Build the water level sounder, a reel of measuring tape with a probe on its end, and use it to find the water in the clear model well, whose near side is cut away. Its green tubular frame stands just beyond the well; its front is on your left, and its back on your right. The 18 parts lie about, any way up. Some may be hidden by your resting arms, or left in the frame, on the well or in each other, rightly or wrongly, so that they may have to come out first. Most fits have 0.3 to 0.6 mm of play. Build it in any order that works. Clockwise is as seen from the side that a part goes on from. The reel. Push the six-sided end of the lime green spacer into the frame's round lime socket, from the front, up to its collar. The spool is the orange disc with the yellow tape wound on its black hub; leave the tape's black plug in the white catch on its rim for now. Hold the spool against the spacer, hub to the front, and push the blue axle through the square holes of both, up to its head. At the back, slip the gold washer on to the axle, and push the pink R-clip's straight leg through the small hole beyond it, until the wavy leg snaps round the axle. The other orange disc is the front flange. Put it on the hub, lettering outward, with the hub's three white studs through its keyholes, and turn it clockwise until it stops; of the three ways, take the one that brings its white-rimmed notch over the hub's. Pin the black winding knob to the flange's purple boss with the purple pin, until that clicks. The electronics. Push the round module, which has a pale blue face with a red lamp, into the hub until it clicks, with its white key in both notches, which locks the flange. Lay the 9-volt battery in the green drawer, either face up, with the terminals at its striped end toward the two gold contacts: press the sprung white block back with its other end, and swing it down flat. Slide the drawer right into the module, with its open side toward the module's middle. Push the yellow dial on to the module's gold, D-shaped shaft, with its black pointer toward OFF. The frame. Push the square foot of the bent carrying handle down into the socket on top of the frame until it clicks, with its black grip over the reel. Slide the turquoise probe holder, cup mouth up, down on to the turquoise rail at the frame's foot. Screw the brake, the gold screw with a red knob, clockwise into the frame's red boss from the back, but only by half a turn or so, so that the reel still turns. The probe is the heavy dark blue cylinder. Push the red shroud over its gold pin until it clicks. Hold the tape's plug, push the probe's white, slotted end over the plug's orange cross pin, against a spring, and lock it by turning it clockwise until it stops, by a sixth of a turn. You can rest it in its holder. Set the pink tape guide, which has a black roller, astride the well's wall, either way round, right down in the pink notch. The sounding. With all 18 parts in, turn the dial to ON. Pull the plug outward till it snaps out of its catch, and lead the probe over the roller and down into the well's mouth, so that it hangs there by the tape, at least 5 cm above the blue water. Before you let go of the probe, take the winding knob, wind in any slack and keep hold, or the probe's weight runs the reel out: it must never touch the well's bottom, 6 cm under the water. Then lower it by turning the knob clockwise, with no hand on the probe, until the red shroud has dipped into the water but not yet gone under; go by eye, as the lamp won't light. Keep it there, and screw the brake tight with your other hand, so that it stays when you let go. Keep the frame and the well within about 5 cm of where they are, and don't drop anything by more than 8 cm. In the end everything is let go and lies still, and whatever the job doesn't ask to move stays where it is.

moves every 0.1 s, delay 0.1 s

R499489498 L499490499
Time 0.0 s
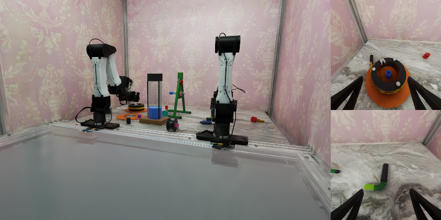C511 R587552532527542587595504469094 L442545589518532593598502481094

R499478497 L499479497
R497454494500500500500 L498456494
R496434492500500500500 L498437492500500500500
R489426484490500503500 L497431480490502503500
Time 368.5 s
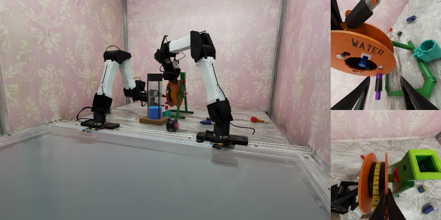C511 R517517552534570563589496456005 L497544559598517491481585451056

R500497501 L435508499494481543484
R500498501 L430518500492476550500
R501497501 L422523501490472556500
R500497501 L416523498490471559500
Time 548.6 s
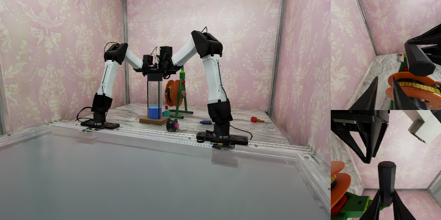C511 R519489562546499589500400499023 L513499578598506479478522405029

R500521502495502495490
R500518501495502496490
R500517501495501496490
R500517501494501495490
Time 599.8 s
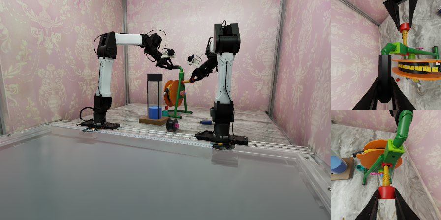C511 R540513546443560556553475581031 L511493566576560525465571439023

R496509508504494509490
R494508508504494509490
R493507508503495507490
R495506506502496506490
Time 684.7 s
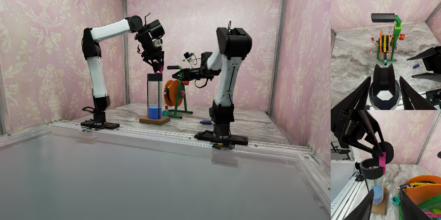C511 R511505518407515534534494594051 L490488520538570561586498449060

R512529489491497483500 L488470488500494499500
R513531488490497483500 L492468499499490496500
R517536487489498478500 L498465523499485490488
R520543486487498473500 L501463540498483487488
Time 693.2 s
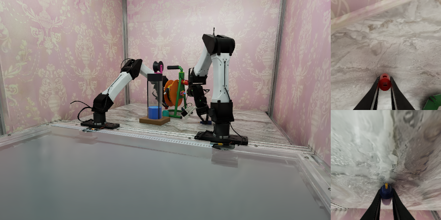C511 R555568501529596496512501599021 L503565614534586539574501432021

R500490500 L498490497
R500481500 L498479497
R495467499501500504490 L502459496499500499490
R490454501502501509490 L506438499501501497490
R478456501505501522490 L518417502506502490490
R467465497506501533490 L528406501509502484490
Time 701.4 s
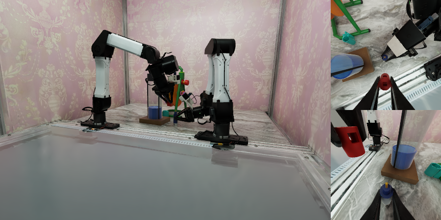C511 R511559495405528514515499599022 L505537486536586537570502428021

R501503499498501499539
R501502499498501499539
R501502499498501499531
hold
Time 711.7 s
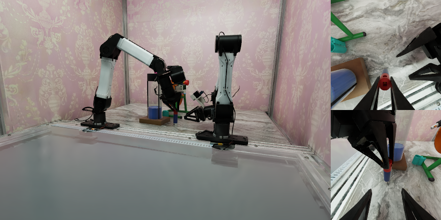C511 R525556491408528527528499596060 L514549496534587536570502428021

L498502501
L498502501
L498502500
L498502501
L498502500
L499501500
L500501500
L500498500
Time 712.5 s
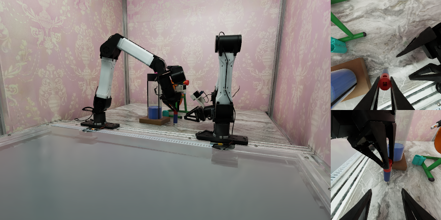C511 R525556491408528527528499596060 L514549496534587536570502428021

L499494500
L499491500
L499488500
L501486500
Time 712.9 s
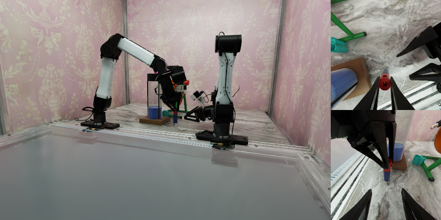C511 R525556491408528527528499596060 L514549496532587536570504428021

L502484500
L503484500499500497490
L504484499499500496490
L506484499499500495490
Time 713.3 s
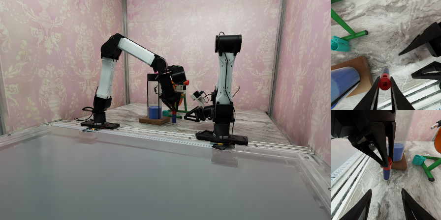C511 R525556491408528527528499596060 L512549496530588537569506428021

L506484499499500495490
L506484499499500495490
L506484499499500495490
L507485499499500494490
L508485499499500494490
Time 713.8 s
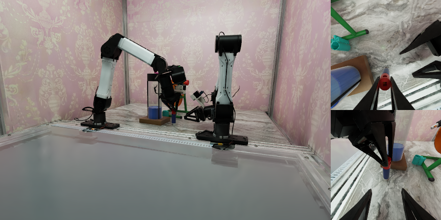C511 R525556491408528527528499596060 L512549496528589536569507428021

L509485500499500493490
L508486500500500494490
L507487501500500494490
L507491501500499495490
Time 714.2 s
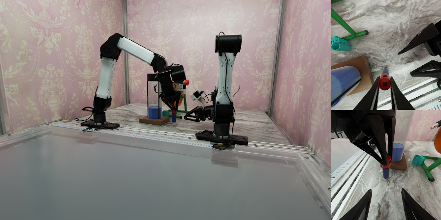C511 R525556491408528527528499596060 L512548496530588536569505428021

L505495501500499497490
L504498501
L502500501
hold
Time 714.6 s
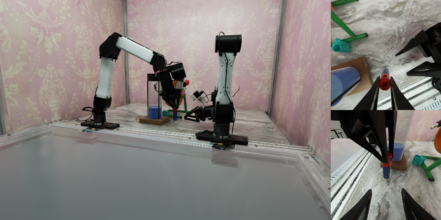C511 R525556491408528527528499596060 L513546495533588535569503428021

hold
hold
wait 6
L497501498501493500490
L494502494500486500490
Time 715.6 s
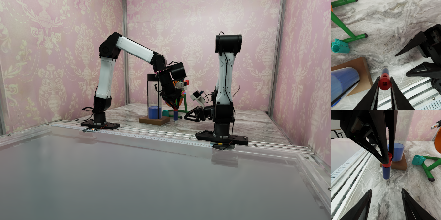C511 R525556491408528527528499596060 L514545495533587535570502428021

L490502492500479501490
L487504489500475503490
L483507490500472504490
L479508492500471505490
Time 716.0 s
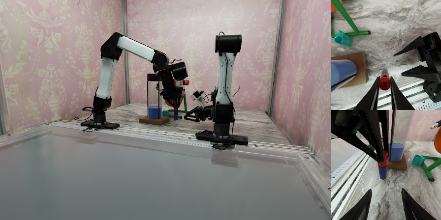C511 R525556491408528527528499596060 L514544492530587540581499442021

L476508494501470506490
L475508495501470507490
L474508494501470507490
L472507494502470508490
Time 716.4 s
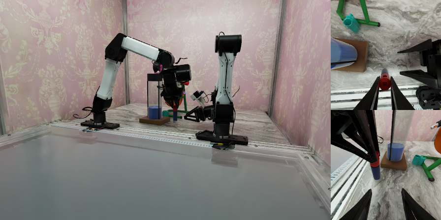C511 R525556491408528527528499596060 L512544488520588544594496466021

L473507497502478508490
L474514500502484510490
L474518502502489511490
L477521501502492511490
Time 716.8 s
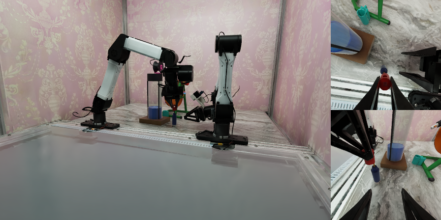C511 R525556491408528527528499596060 L511543487512588546599493487021

L479520500502494511490
L480521500502496511490
L480523499502498512490
L480523500502499512490
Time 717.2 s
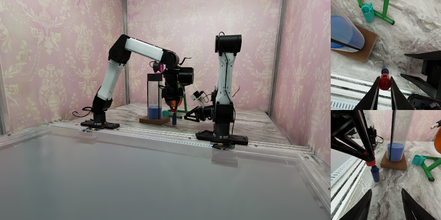C511 R525556491408528527528499596060 L510545487510588547599492493021

L480521500502500512490
L481519500502500512490
L482517500501501512490
L482517500501501512490
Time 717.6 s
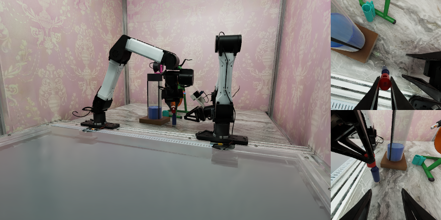C511 R525556491408528527528499596060 L510546487509588547600493494021

L482516500501501511490
L482515499501501511490
L483514498500501510490
L485514497499500509490
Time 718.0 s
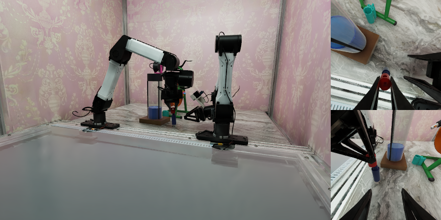C511 R525556491408528527528499596060 L509546487508586550600494493021

L486514498498499509490
L487514498498499509490
L487513498497499509490
L487513497497499508490
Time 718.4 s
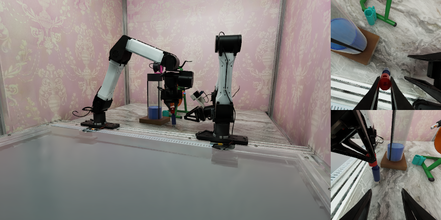C511 R525556491408528527528499596060 L508546488508585551600495492021

L488514497496499508490
L489514496496499508490
L489514496496499508490
L489514496496499508490
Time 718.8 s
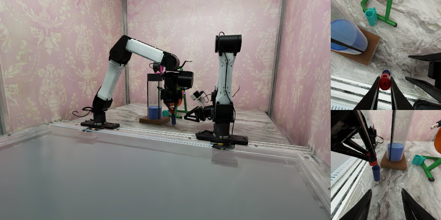C511 R525556491408528527528499596060 L508546488507585552600496492021

L489514496496499507490
L490514496496499507490
L491514496496499507490
L491514496496499507490
L491514495496499507490
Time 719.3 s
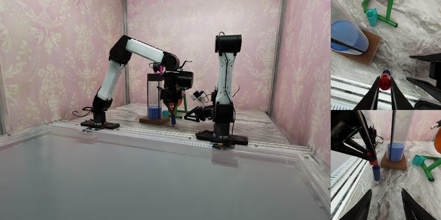C511 R525556491408528527528499596060 L508546488507585552600497492021

L492514495495499506490
L492514495495499506490
L493514494495499505490
L493514494495499505490
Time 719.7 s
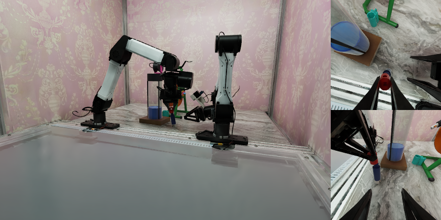C511 R525556491408528527528499596060 L507546489506585553600498492021

L493514494495499505490
L493514494495499505490
L495511496496499504490
L497507497497499503490
L498504498499500502490
L500501499500500501490
L502500499498500501490
L504499499
L507499498497499502490
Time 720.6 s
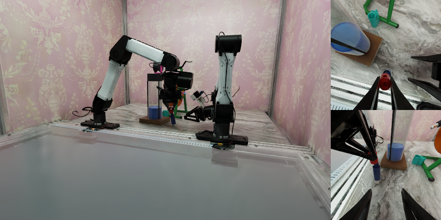C511 R525556491408528527528499596060 L507546489505585553600499492021

L509498498496499502490
L509499498495499502490
L507498499495499502490
L506498501495499503490
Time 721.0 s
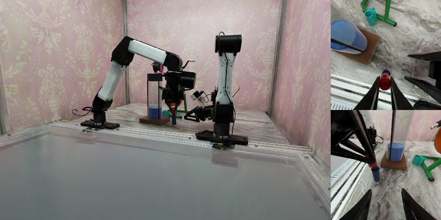C511 R525556491408528527528499596060 L509546487504585552600500492021

L506497501495499504490
L504497501496500503490
L503497501497500501490
L503497501
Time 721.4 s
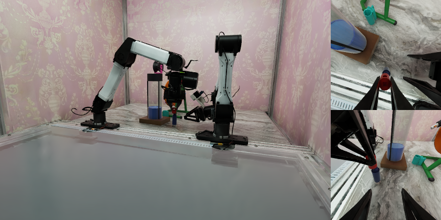C511 R525556491408528527528499596060 L510546487501586550600503493021

L504497501
L504497501
L503497500
L503497500
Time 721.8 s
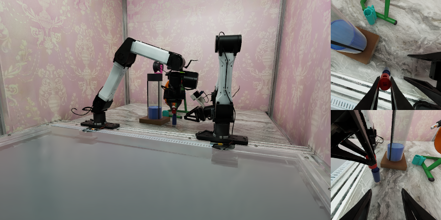C511 R525556491408528527528499596060 L510546488501587550600504493021

L503497500
L503497500
L503497500
L503497501
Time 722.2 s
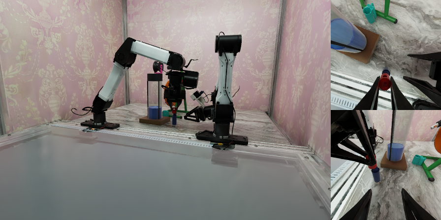C511 R525556491408528527528499596060 L511546487500588548600504493021

L502498501
L502498501
L501498501
L501499501
L501499501
L501499501
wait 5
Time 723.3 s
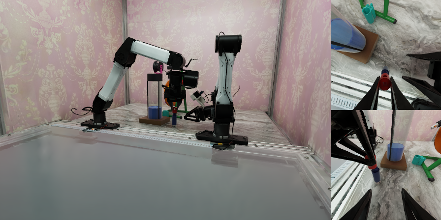C511 R525556491408528527528499596060 L511546487501588548600503493021

hold
hold
hold
L500499501502500499490
L500498503504501498490
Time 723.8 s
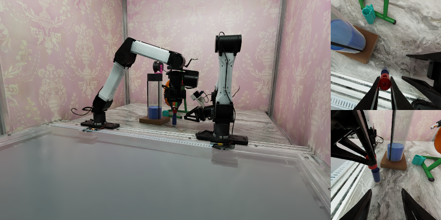C511 R525556491408528527528499596060 L511546488501588548600503493021

L499498503503501499490
L498499503
L498498501
L498498501
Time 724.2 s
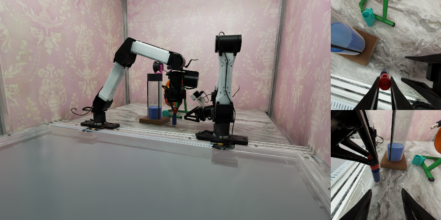C511 R525556491408528527528499596060 L512546489502586551600502493021

L498499501
L498499500
L498498500
L499497500
L499497500
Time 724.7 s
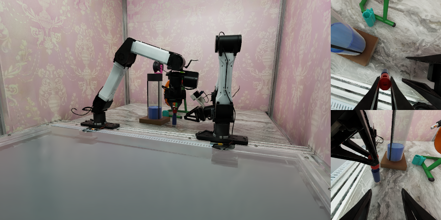C511 R525556491408528527528499596060 L511546489502586551600502493021

L499497500
L500497500
L500497500
hold
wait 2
